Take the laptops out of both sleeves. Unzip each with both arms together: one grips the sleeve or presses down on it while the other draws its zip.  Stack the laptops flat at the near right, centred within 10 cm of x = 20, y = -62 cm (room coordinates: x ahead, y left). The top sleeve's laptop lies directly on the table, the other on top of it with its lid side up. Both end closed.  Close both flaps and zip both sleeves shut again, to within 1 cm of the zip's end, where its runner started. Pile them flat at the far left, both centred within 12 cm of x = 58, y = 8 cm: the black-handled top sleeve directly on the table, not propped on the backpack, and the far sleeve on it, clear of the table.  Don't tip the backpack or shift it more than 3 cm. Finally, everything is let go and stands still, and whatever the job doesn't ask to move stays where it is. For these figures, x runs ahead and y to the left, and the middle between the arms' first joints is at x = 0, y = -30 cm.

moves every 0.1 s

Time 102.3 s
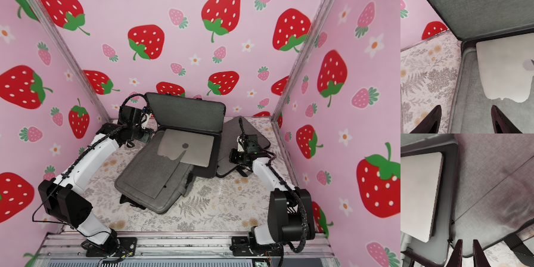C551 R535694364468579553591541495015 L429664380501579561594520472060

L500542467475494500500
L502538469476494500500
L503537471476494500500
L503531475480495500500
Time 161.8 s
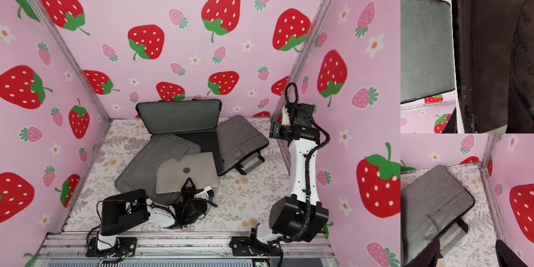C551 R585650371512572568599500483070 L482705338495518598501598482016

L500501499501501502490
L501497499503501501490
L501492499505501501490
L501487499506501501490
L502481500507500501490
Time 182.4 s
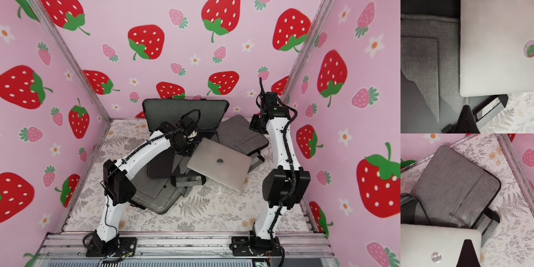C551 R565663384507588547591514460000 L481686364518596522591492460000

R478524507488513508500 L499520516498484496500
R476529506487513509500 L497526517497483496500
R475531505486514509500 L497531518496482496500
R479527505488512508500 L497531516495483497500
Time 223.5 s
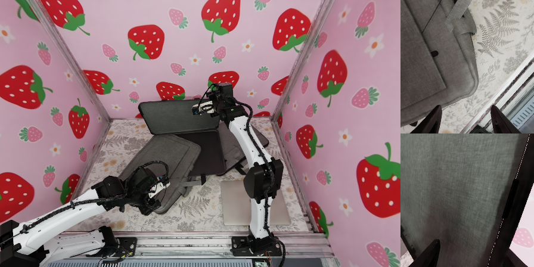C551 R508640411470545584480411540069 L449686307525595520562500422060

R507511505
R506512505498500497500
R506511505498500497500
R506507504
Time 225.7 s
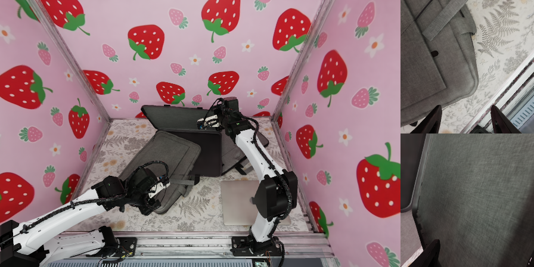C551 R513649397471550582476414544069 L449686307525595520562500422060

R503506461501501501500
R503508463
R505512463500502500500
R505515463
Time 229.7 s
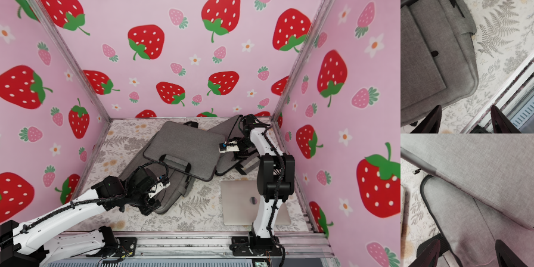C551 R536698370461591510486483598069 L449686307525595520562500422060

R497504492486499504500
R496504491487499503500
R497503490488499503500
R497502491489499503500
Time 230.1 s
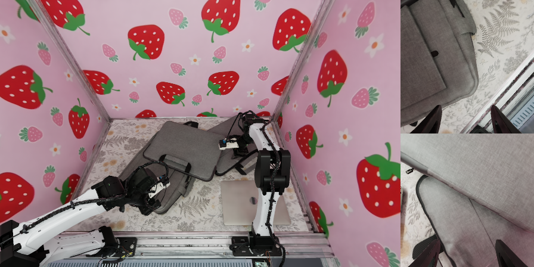C551 R536699373460591505486489598069 L449686307525595520562500422060

R497503491489499503500
R497503491489500503500
R497503489490500503500
R497502486491500503500
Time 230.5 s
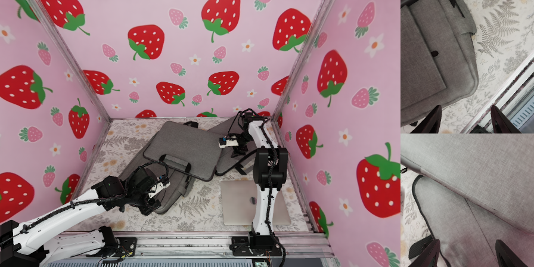C551 R536700375459591501486492599069 L449686307525595520562500422060

R497501485492500502500
R497501486493499502500
R497501486493499502500
R497501486493499502500
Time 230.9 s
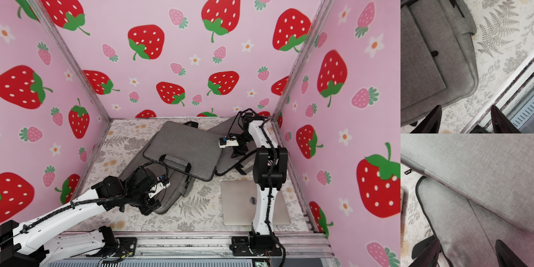C551 R536699374458591499486495599069 L449686307525595520562500422060

R497502488494500502500
R498501492496500501500
R499501495
R500501497
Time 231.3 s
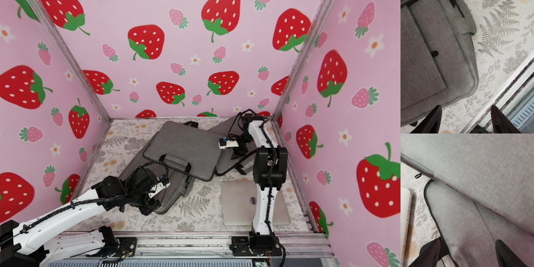C551 R535699372457590495486498599069 L449686307525595520562500422060

hold
hold
hold
hold
R494501486500505500466 L506502514501498500500
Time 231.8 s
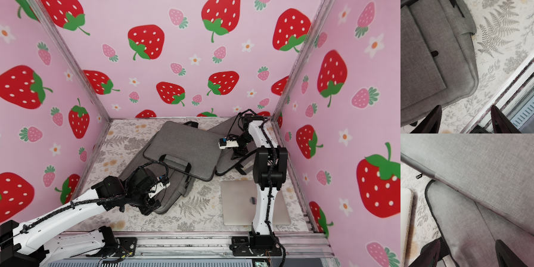C551 R535700371457590495486499599061 L449686307525595520562500422060

R488501473500510500466 L512504527500497500500
R484497465502514500483 L517504538501496500500
R481484475508517499500 L521503543502496498500
R479481484510518499500 L522501543503497497500
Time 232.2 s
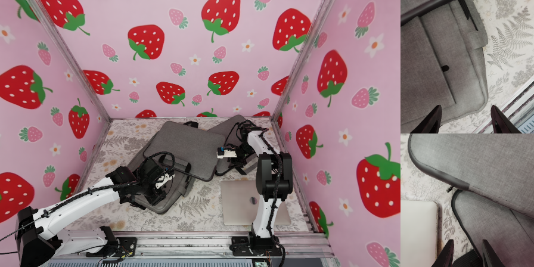C551 R532703356457590494498506600036 L453689318521596520567501426060

R480486488509519500500 L522500542503497497500
R482492492507520500500 L522501543503498497500
R483494494506521499500 L523501543502498497500
R483492498507521499500 L522502542502498497500
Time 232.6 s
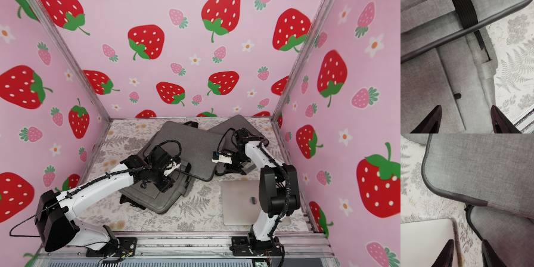C551 R525702349457590502515505599036 L459690331520596522571501429060

R484491502507521498500 L522503542502497497500
R486491506507522498500 L521503541502497498500
R487492509507522498500 L520503541501497498500
R490500512507518498500 L520504542501497498500
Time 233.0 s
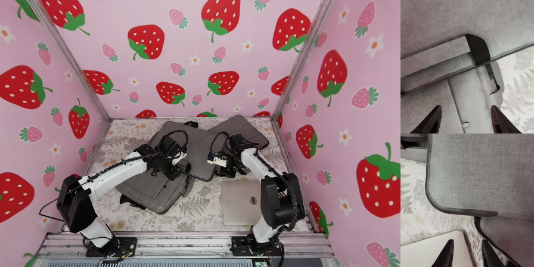C551 R520702346459591508531505595036 L465691345520595524574501432060

R492506514507513499500 L519505541501496498500
R494510516508509499500 L518506539500496499500
R496505516508506499500 L518506539500496499500
R497501515507504499500 L516507539499495500500
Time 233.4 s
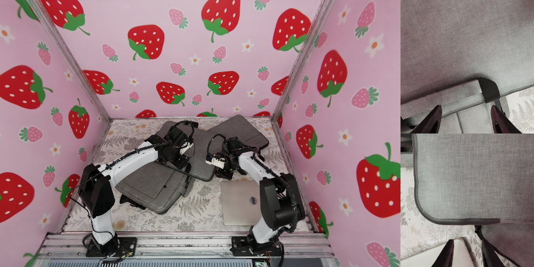C551 R518705346460591512538504592036 L473692359521594526576502435060

R498498514507502499500 L514508537498495500500
R499498511506502499500 L513510536498494501500
R499498510506501498500 L512511535497494501500
R499498510505501498500 L511511532497494501500
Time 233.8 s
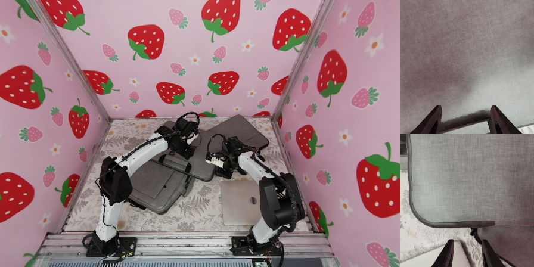C551 R518705348460591514539503592036 L479693371521594528578501438060

R499498508504501499500 L505511520496495502500
R500498505503501499500 L498518507496496502500
R500498503 L494524498496498502500
L495522497497498502500
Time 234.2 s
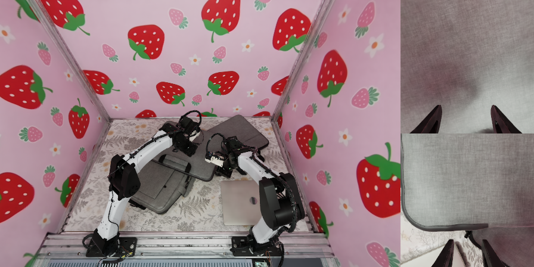C551 R518705350462591518540499592036 L480698376519595526580501440060

L496520499
L499515503
L499514503
L499512502
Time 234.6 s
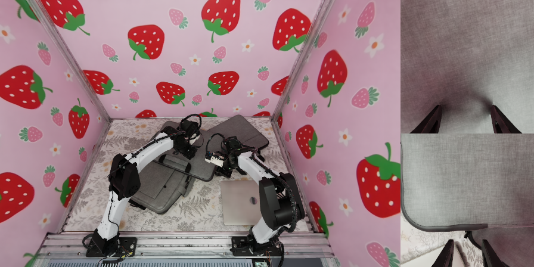C551 R518705350462591518540499592036 L480702375518595525580501440060

L499510502
L498511501
L497510500
L496512498
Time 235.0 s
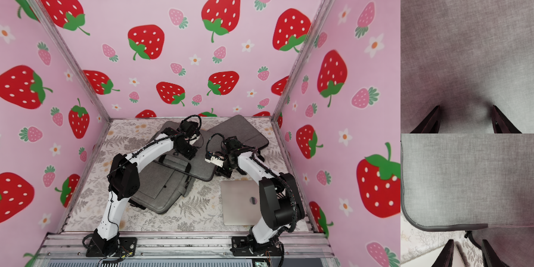C551 R518705350462591518540499592036 L480703376519595527580501440060

L495513497
L495513497
L495513497
L495513497497498501500
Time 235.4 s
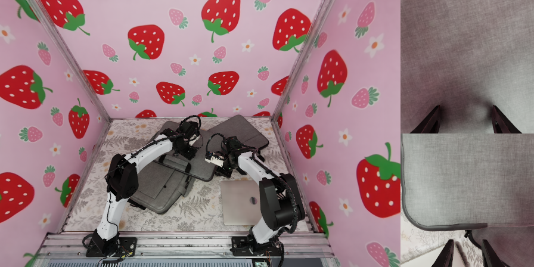C551 R518705350462591518540499592036 L480704376520594528580501440060

L495513497497498501500
L495513497497498501500
L495513497497499501500
L495512497497499502500
L495512497497499502500
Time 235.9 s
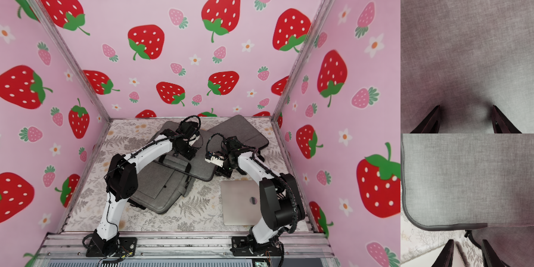C551 R518705350462591518540499592036 L480704376520594528580501440060

L494512497497499502500
L494513497497499502500
L495512497497499502500
L495512497497499502500
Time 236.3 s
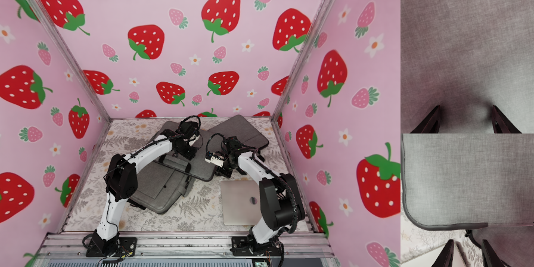C551 R518705349462591518540499592036 L480704376520594529580501441060

L495512497497499502500
R498503502 L495512497497499502500
R497505503500498500500 L494512497497499502500
R495507504 L495512497497499502500
R495508505499498500500 L495512497497499502500
R495510506 L494512497496499503500
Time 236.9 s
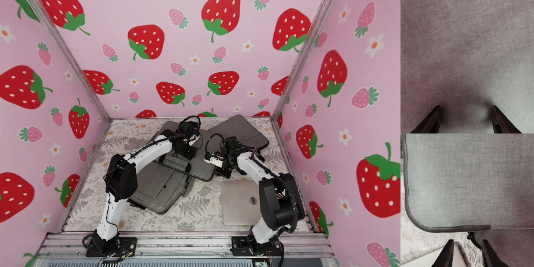C551 R517706349462591517539499592036 L480704376521593529580501441060

R495511507 L494512497496499503500
R496507507 L495512497496499503500
R496505508 L495512497496499503500
R497504507 L495512497496499502500
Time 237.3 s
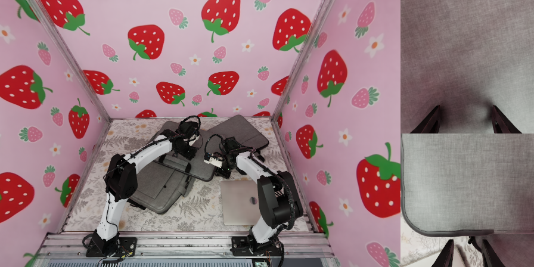C551 R517707349462591516539500592036 L480704376521593529580501441060

R498504507 L495512497496499502500
R498504506 L495512497496499503500
R498504506 L494512497496499503500
R498503506 L494512497496499503500
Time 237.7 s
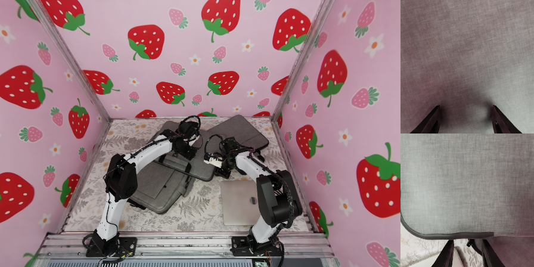C551 R517708350462591515539500592036 L480704376521593529580501441060

R498500505 L495512497496499503500
R498498504 L495512497496499503500
R499497504 L495512497496499503500
R499497503 L495512496496499502500
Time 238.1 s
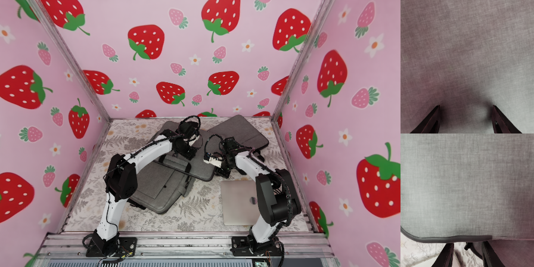C551 R516708350462591516538500592036 L480704376521593529580501441060

R499498502 L495512497496499502500
L495512497496499502500
L495511497497499502500
L495511497497499502500
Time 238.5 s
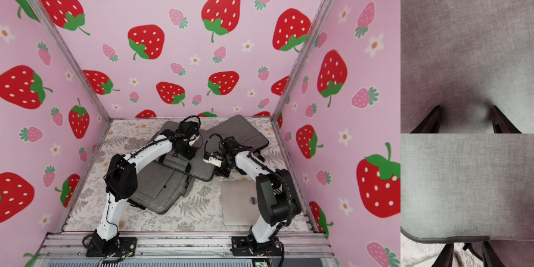C551 R516708351462591516538499592036 L480704376521594529581500441060

L495511497497500502500
L495511497497500502500
L495511497497500502500
L495511497497500502500
L495511497497500502500
L495511498497500502500
L496511498497500502500
L496511498498500502500
L496511498498500502500
R500500499500500500473 L495512497498500502500
R500500499500500500473 L494513496497500502500
R500500499500500500486 L495513496497500502500
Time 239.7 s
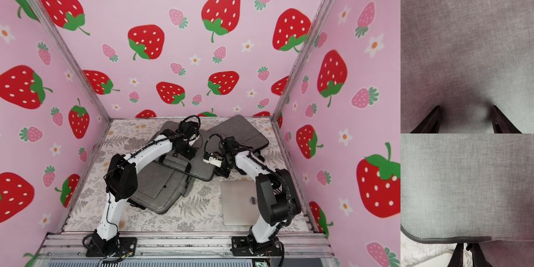C551 R516708351461591516538500592013 L480704376521594529581500441060

L495513495497500503500
R495500486 L494513496497500503500
R490500472 L494513496497500503500
R488501466500505500506 L495513495497500502500
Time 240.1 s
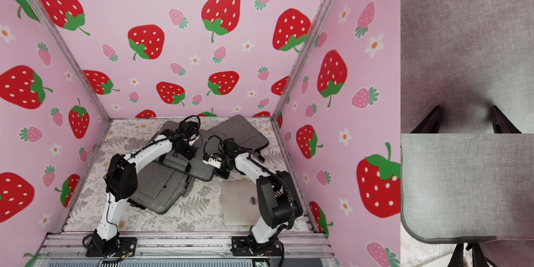C551 R515708348461591517540500592013 L480704376521593529581500441060

R488501466500510499500 L495513495497500502500
R492501475500516499500 L495513495497500502500
R496501482500522500500 L495513495497500503500
R498501488500526500500 L495513495497500503500
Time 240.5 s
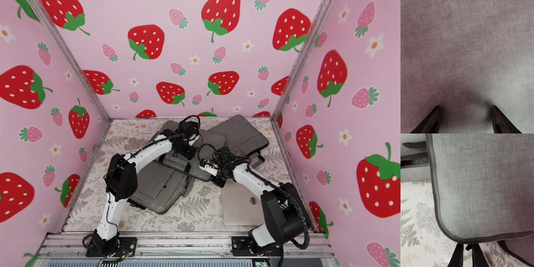C551 R510708339463591521550500587013 L480704376521593529581500441060

R500501492500530500500 L495513494497500503500
R503501495500534499500 L496513494497500502500
R505501497500536499500 L496512494497500502500
R508501498500538498500 L496513493496500502500
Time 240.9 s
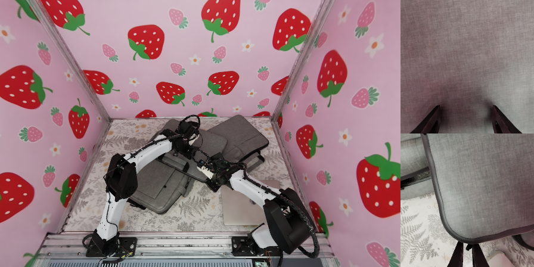C551 R506708336467590528567501575013 L480703377521593530581501441060

R510501498500539498500 L495513492496500503500
R510502499501540498500 L495513492496500503500
R510502499501541498500 L495512491496500503500
R510501500501541499500 L495512491495500503500
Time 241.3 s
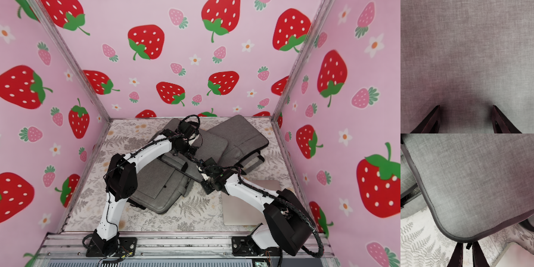C551 R503708334476591535584501554014 L480703378521593531581501442060

R510501502501541499500 L495512491495501503500
R510501503501541498500 L495512491495501503500
R508501504501540498500 L495512491495501503500
R507500506501540498500 L495512490495501503500
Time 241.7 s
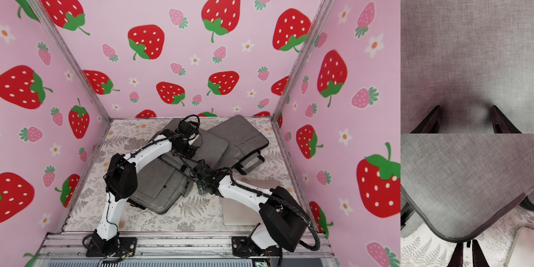C551 R501708333486591538595502531013 L480704378521593531581501442060

R507500507502540498500 L495512489495501503500
R507500509503539498500 L495512489495501504500
R506499511505538498500 L495512488494501504500
R507499513506538497500 L495511487494501504500
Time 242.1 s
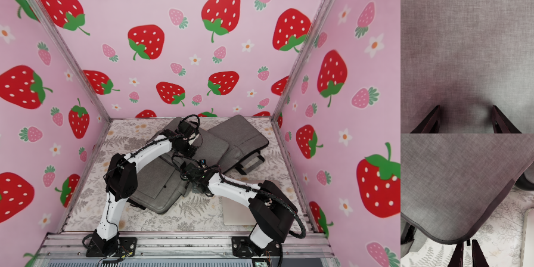C551 R498709332498593537600502500013 L480704379521592533582502442060

R507499514506538497500 L495511486493501503500
R507499516507533496500 L495511485493501503500
R508498518508526496500 L495511484493501504500
R508499519510520495500 L496511484493502504500
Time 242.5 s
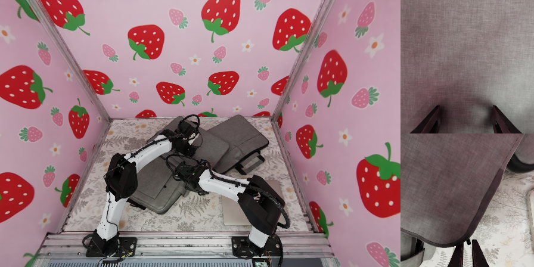C551 R495709331507594533597501477013 L480704379521592534582502442060

R507498521510516495500 L496511484493502503500
R504498522511514495500 L496511484493501503500
R502498523511513496500 L496511484493501504500
R502498523512510496500 L496511484493502504500
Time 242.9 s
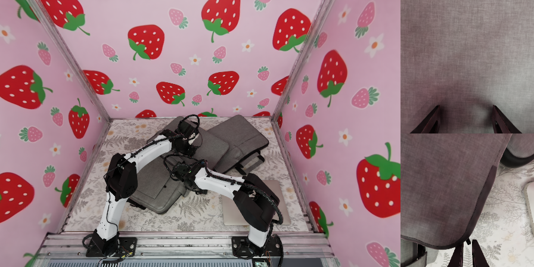C551 R495708331511595530595498469013 L480704379521592534582502443060

R503498523512508497500 L496510483493502504500
R504498523512507497500 L496510483492502503500
R505498523512506497500 L496511483492502503500
R504498523512506497500 L496510483492502503500
R505499523513506497500 L496511483492502503500
R505498523512506497500 L496510483492502503500
R505498523512506497500 L496510483492502503500
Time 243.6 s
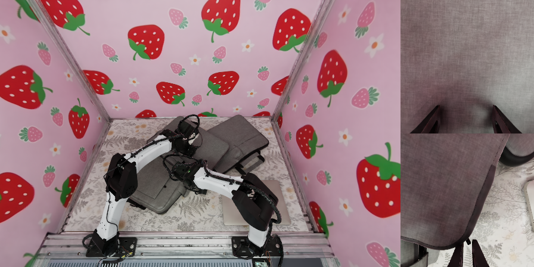C551 R495709331512595530595498468013 L480704380521592534582502443060

R505498523512506497500 L496510483492502503500
R505498523512506497500 L496510483492502503500
R505498523512505497500 L496510483492502503500
R505498523512505497500 L496510483492502503500
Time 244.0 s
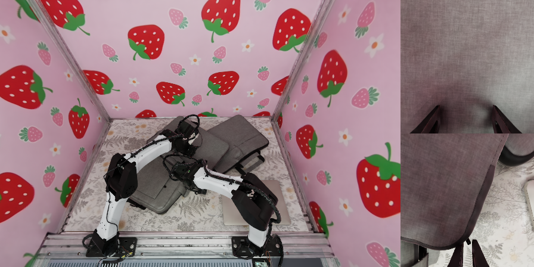C551 R495709331512595530594498467013 L480704380521592534582502443060

R505498523512505497500 L496510483492502503500
R500500500500500500500 L500500500500500500500
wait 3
R508500503501493500500 L499502498
R514500506502485500500 L499504498
R521501508503477500500 L499504497
R525500509503473498500 L499504496
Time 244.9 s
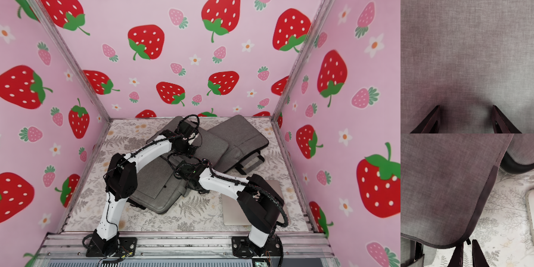C551 R497709333506594533597502477013 L480704380521591535582503443060

R527499509503470497500 L499504495
R527499509503469496500 L499504495
R526499509503468495500 L499504494
R523499508504467496500 L499504495
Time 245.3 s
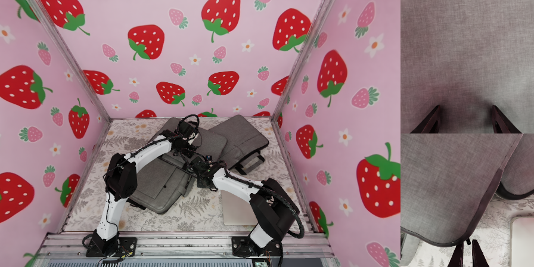C551 R505709338497593536600503500013 L480704380522591535583502444060

R522500507504466496500 L499504495
R521499507504465496500 L499504495
R519500508503465496500 L498504495
R519500508503465497500 L498504495
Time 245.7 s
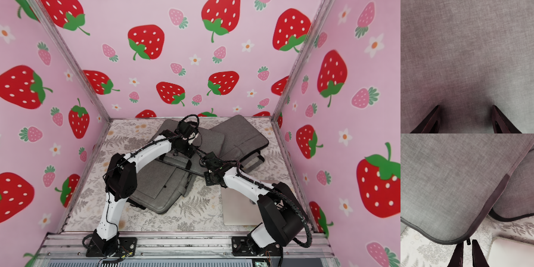C551 R511709342488592536597503526013 L480704380522591535583502444060

R518500508503465497500 L498505495
R517500507504465498500 L498505495
R515500507504465498500 L498505495498502502500
R514500507504465498500 L497505494498502502500
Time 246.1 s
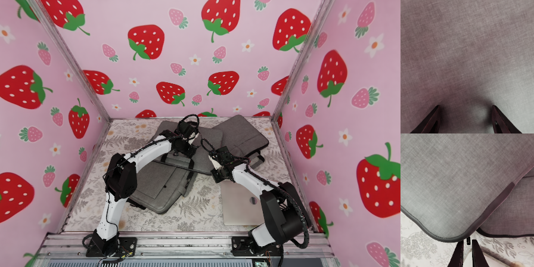C551 R517709347477591534586503551013 L481704380523591535583501444060

R512500507503467499500 L496505494498501503500
R510500507503470498500 L496505494498501503500
R508499506502474498500 L496505494498501503500
R505499500501480497500 L496505494498501503500
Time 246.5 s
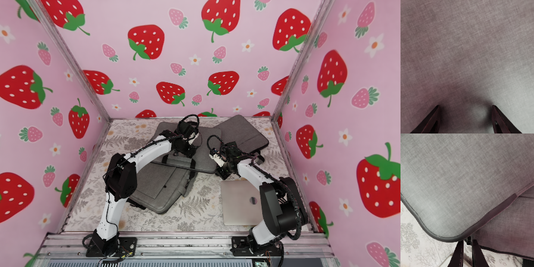C551 R520709352468590530573502569013 L481704380523591535583501443060

R505499498501482497500 L496504494498501503500
R505499498501484498500 L496504495498501503500
R507499500501484498500 L496504494498501503500
R507499501501484497500 L496504494498501503500
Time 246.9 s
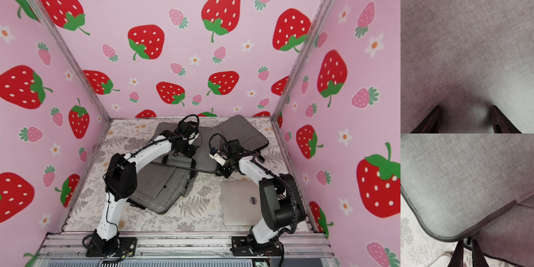C551 R521709354464589528565502576013 L481704380523591535583501443060

R507499501501484497500 L496504494498501503500
R506499498501486497500 L496504495498501503500
R505499495501489497500 L496504494498501503500
R504499494500492497500 L496504494498501503500
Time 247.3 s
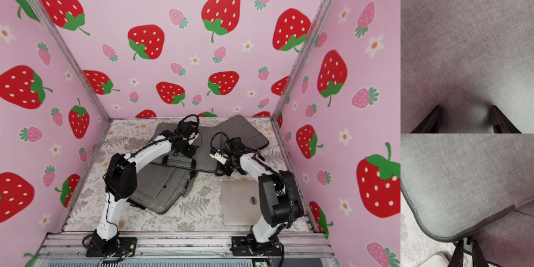C551 R522709355462589526559502581013 L481704380523591535583501443060

R504499493500493496500 L496504495498501503500
R504499493500494497500 L496504495498501503500
R504499493500495497500 L496504494498501503500
R504499494500496497500 L496504495498501503500
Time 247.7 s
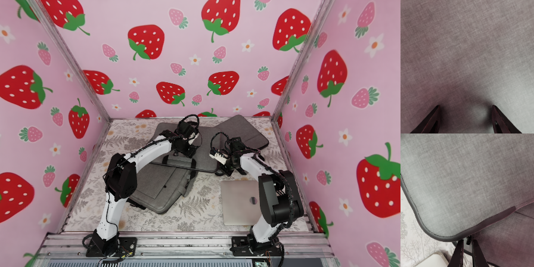C551 R522709355462589526556500583013 L481704380523591535583501443060

R504499495500497497500 L496504494498501503500
R503499495499498498500 L496504494498501503500
R503499495 L496504494498501503500
R503499495 L496504494498501503500
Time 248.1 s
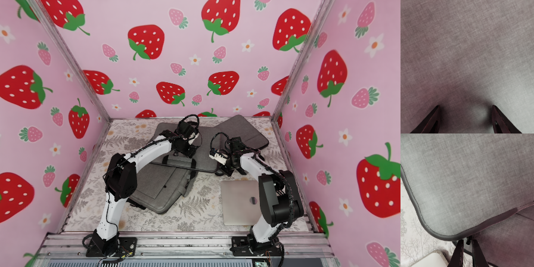C551 R522709355462589525553499585013 L481704380523591535582501443060

R503499496 L496504495498501503500
R503499496 L496504494498501503500
R503499497 L496504495498501503500
R503499497 L496504495498501503500
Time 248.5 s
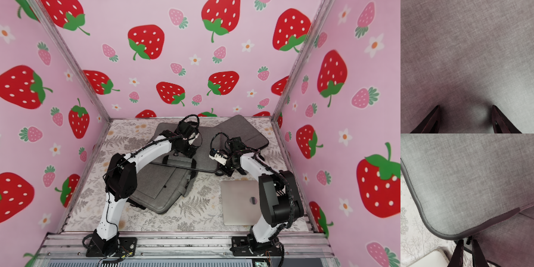C551 R522709354462589524552500585013 L481704380523591535582501443060

R502499498 L496504495498501503500
R502500500 L495504495498501503500
R502500501 L495505495498501503500
R501500502 L495505496498501503500
